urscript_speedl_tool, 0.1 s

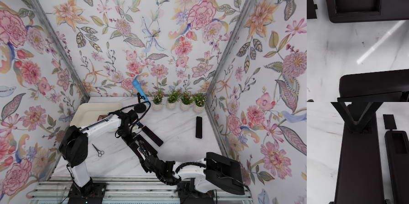R -66 790 276, -59 55 59, 70 -1 71, 47. L -169 776 371, 3 100 -9, 69 -9 -72, 82. Camera 870, 0 73 68, 100 0 0

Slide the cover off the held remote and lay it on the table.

speedl(in_tool([0.000, 0.000, 0.000, 0.00, 0.00, 0.00]), a=5) # right
rq_move(252) # right
speedl(in_tool([0.000, 0.000, 0.000, 0.01, 0.00, 0.02]), a=5) # left
rq_move(32) # left
